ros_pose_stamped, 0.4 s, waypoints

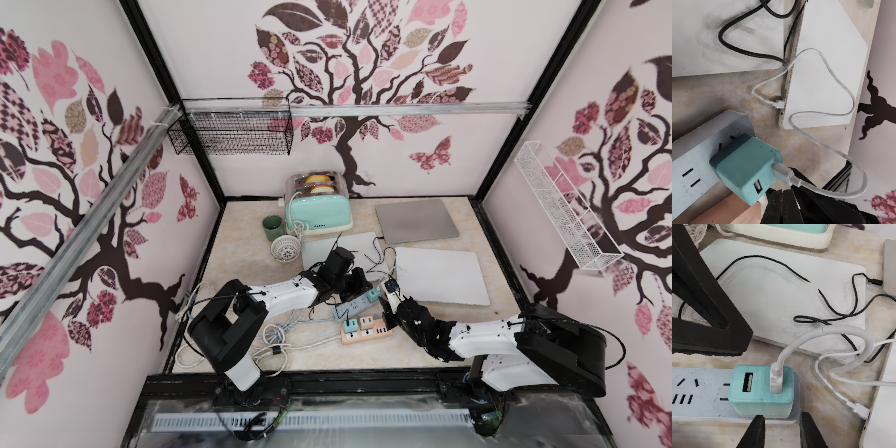R 239 -79 76, 78 40 -48, 47 -88 4, 23. L 265 -31 107, 24 -72 -65, 12 -64 76, 0. Camera -125 70 883, 64 0 -77, -1 -100 -1
right_pose: {position: {x: 0.2387, y: -0.0786, z: 0.0764}, orientation: {x: -0.833, y: -0.218, z: -0.497, w: 0.108}}
right_gripper: {position: 0.0227}
left_pose: {position: {x: 0.2645, y: -0.0307, z: 0.1073}, orientation: {x: 0.901, y: 0.106, z: 0.087, w: 0.412}}
left_gripper: {position: 0.0000}

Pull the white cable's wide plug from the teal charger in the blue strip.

right_pose: {position: {x: 0.2465, y: -0.0716, z: 0.0959}, orientation: {x: -0.815, y: -0.202, z: -0.528, w: 0.125}}
right_gripper: {position: 0.0218}
left_pose: {position: {x: 0.2558, y: -0.0299, z: 0.0987}, orientation: {x: 0.903, y: 0.101, z: 0.077, w: 0.410}}
